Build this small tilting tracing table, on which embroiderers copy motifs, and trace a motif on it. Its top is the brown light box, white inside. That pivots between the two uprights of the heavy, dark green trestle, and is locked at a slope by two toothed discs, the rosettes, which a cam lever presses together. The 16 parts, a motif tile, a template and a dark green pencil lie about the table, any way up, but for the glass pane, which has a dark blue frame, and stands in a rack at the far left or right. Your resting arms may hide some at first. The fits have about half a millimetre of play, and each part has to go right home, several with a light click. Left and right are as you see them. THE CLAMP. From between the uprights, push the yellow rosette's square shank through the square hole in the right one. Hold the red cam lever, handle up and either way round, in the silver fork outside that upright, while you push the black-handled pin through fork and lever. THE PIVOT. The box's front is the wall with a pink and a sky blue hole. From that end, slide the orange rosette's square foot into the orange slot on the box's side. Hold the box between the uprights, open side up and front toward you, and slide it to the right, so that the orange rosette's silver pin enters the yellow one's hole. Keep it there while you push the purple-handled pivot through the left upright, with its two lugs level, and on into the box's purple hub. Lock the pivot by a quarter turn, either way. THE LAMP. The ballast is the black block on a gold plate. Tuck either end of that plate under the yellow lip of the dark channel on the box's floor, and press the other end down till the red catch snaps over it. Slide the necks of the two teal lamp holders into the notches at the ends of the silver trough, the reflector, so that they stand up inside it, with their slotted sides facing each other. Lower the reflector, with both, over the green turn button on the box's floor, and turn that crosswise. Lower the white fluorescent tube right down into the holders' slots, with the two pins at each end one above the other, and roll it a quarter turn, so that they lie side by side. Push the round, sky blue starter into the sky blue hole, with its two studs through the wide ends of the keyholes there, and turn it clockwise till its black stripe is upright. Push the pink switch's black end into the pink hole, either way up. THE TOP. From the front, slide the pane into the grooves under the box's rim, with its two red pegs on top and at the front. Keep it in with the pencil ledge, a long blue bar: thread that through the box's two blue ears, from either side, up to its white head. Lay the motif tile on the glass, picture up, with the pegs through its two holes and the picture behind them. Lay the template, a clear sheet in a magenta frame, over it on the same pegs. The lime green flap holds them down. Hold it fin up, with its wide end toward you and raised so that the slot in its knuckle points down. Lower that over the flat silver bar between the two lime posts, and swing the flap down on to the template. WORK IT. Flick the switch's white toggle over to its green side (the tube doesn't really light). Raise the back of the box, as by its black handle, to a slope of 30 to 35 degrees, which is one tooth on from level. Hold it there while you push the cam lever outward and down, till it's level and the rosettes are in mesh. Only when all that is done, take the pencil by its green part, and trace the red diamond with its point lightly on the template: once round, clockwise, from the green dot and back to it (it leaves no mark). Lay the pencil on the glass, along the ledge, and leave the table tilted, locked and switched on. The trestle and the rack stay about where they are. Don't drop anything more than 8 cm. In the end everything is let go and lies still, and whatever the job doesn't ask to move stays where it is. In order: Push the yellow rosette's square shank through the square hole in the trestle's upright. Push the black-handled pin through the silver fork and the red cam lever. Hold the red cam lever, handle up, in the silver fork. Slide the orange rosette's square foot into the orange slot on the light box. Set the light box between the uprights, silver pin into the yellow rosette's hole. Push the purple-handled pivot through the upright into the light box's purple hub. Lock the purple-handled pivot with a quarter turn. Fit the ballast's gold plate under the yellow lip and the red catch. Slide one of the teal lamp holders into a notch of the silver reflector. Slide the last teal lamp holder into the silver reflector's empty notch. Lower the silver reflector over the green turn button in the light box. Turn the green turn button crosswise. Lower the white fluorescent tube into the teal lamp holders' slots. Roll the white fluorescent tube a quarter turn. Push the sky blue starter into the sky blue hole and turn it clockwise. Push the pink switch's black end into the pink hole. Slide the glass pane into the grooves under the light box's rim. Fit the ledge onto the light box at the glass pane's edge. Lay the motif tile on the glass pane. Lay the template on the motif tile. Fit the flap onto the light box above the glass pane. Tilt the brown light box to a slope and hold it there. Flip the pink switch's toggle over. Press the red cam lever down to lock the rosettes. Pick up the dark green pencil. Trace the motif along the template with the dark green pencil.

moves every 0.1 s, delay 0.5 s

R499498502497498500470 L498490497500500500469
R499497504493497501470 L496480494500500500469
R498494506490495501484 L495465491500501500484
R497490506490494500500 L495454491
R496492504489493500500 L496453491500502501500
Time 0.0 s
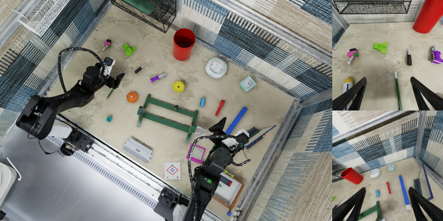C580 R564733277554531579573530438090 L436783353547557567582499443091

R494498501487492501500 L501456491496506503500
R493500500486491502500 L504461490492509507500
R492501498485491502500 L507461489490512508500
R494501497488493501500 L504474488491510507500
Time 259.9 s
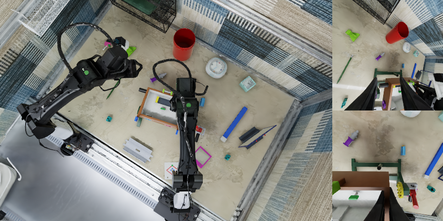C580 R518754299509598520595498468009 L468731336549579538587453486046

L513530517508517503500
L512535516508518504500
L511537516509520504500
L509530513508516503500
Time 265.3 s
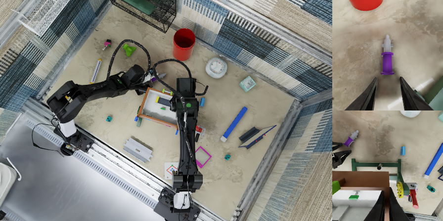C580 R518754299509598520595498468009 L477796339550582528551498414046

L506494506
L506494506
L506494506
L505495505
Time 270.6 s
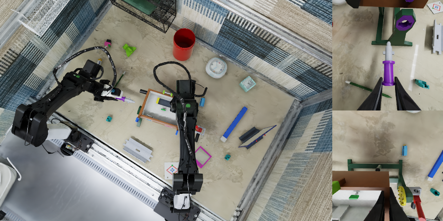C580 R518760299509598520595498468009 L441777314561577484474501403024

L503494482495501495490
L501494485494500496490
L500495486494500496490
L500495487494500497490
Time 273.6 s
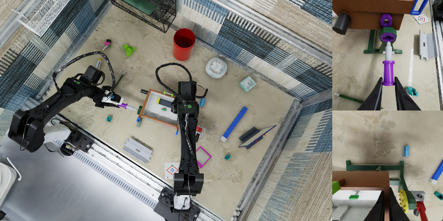C580 R518764300507597522595500467009 L445774306566572477469498405024

R499514498
R499510499
R499507499
R499507499
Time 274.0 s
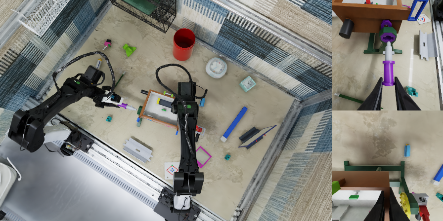C580 R518767300507597521595500467009 L445774306566572477469498405024

R499507498
R499508497
R499507497
R499505498
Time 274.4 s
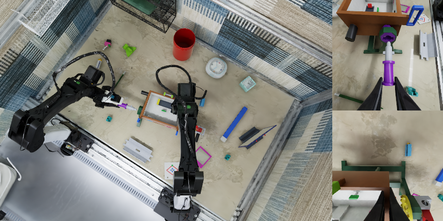C580 R518769300507597521595500467009 L445774306566572477469498405024

hold
hold
hold
hold
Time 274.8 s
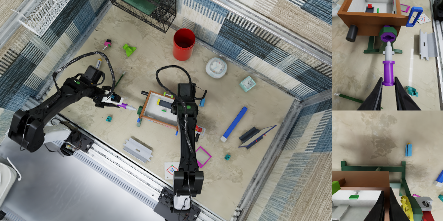C580 R518771299507598520595500467009 L444774306566572478470498405024

hold
hold
hold
R502500499499499500493
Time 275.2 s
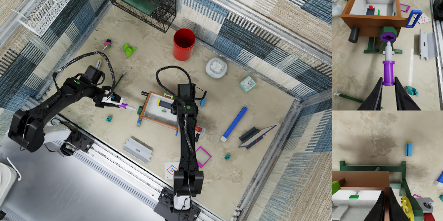C580 R518771299507598521595500467009 L444774306566572478470498405024

R504500498
R506500497
R508500496
R509500496
R509500496
R508501496
R508501496
R506501497
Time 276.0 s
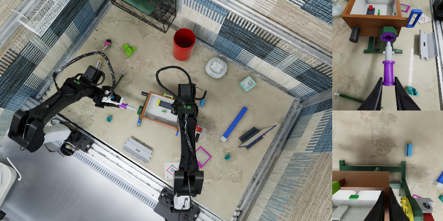C580 R519771299507598521595500468009 L444774306566572478470498405024

R503501499
hold
hold
hold
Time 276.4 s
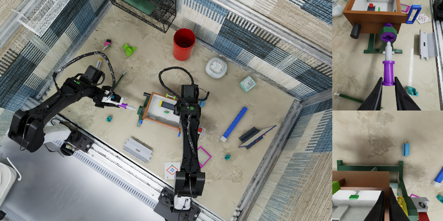C580 R522771298507598520595500468009 L444774306566572478470498405024

hold
hold
hold
hold
hold
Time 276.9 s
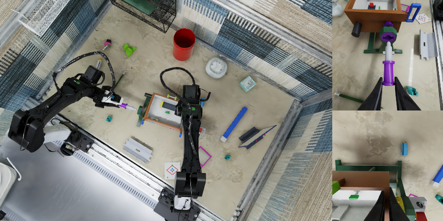C580 R522771297507598520595500468009 L444774306566572478470498405024

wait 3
L502499500
L504498500501499501490
L506497499
L506496500501500501490
L503496501
L501497502
hold
hold
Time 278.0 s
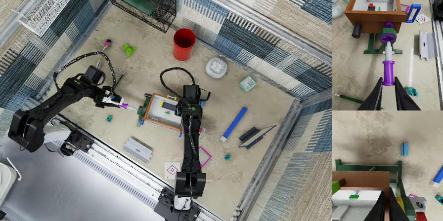C580 R522771297507598520595500468009 L445774305565572477469498405024

hold
hold
hold
hold
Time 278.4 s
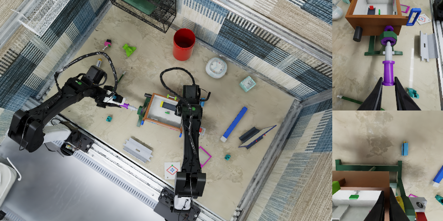C580 R522771297507598520595500468009 L447773306565573478469499405024

hold
L502500499
L504500499500499500490
L505500498
L506500499
L505500499
L505501500
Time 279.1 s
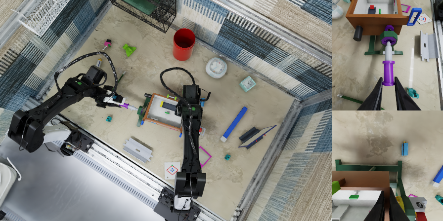C580 R522771297507598520595500468009 L447773306565573478469499405024

L505501500
L505501500
L505501500
L505501500
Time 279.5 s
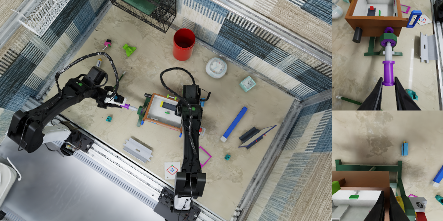C580 R522771297507598520595500468009 L448772305565573478469499405024

L505501500
L505501500
L505501500
L505501500
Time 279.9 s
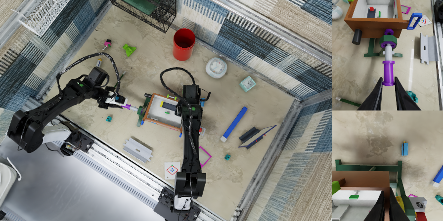C580 R522771297507598520595500468009 L449772304565573478470499405024

L504501500
L504501500
L503501500
L503501500
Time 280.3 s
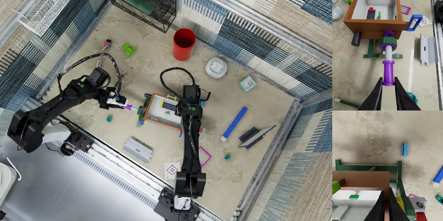C580 R522771297507598520595500468009 L450772304565573478470498405024

L503501500
L503501500
L502500500
hold
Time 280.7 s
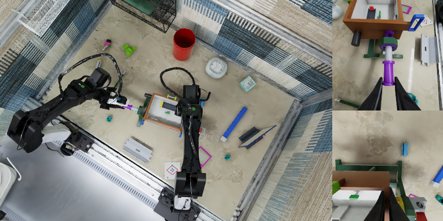C580 R522771297507598520595500468009 L450773304564574479470498404024

hold
hold
hold
hold
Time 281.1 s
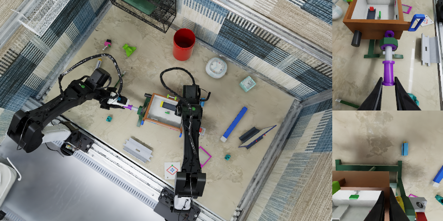C580 R522771297507598520595500468009 L451773304564574479470499405024

hold
L502499499
L504499499
L505499499
L506499499
L506499499
L506499499
L506499499
L506499499
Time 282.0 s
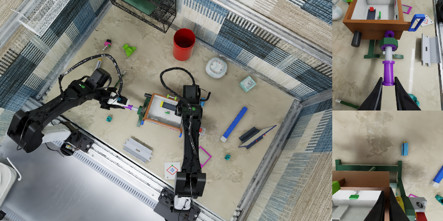C580 R522771297507598520595500468009 L451773304565573479470499405024

L506499499
L506499498
L505499499
L503499499
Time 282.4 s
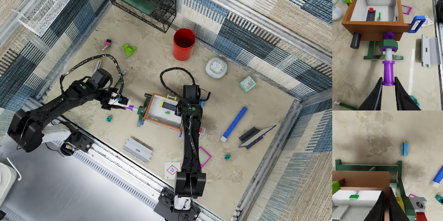C580 R522771297507598520595500468009 L452773303565573479470499405024

L502499500
L502499500
L502499500
L502499500
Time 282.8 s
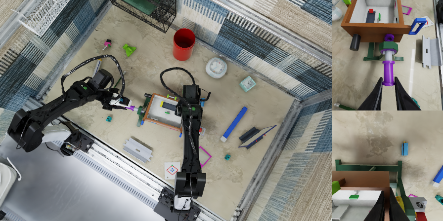C580 R522771297507598520595500468009 L453773303565573479470500405024

hold
hold
hold
hold
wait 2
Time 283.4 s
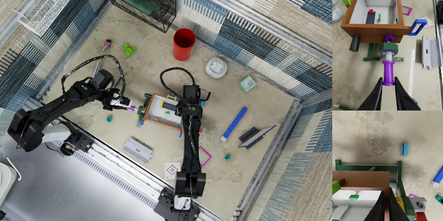C580 R522771297507598520595500468009 L454773303565573479470499405024

hold
hold
hold
R500501500500501500493
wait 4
L502499500
L503499500
L504499500
L504498500
L505498500
L505498500
L505498500
L505498500
L505498499
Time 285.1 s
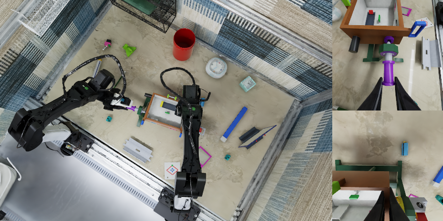C580 R522771297507598520595500468009 L455773303565573478470498405024

L506499499502501499490
L504499500
L503499500
L502499500
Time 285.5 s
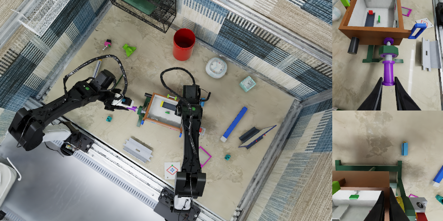C580 R523771297507598520595500468009 L456773302565573478470498405024

L502498500
L502499500
L502499500
L502499500
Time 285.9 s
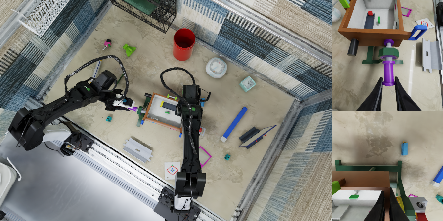C580 R523771297507598520595500468009 L457773302565573478470498405024

L501499500
hold
hold
hold
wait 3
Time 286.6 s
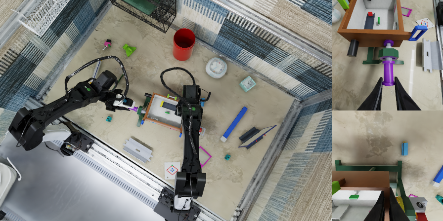C580 R523771297507598520595500468009 L457773302565573479469499405024

R500500500500500500514
R500500500500500500508
R500500500500500500506
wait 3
L502499500
L503499500
L505499500
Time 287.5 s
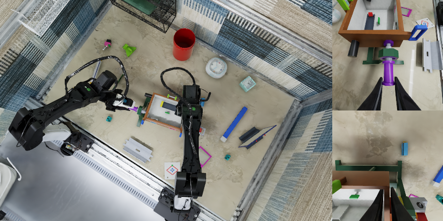C580 R523771297507598520595500468017 L457773302565573479469499405024

L506500499501500499490
L507500499
L507500498
L507500498
L507500499
L506500499
L506500499
L506500499
